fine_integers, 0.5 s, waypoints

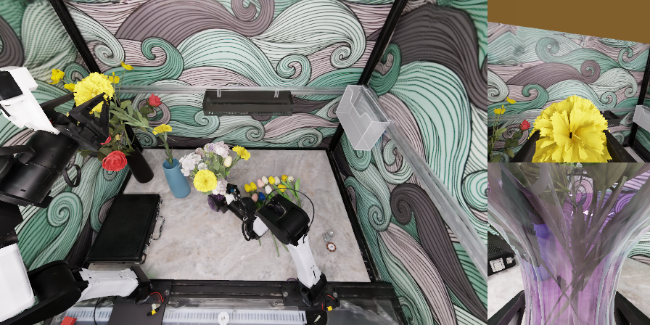R 369 55 126, 67 74 4, 74 -67 1, 80. L 206 222 678, 94 -22 24, -25 -97 7, 56. Camera -128 -65 886, 66 1 -75, 1 -100 0
36931,5539,12625,-16837,-7536,-17645,8036,20566,22157,67795,17953,-1414,22765,5623

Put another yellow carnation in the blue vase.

36929,5516,12629,-16842,-7519,-17643,6022,19662,25497,67593,18813,-1084,23719,5268
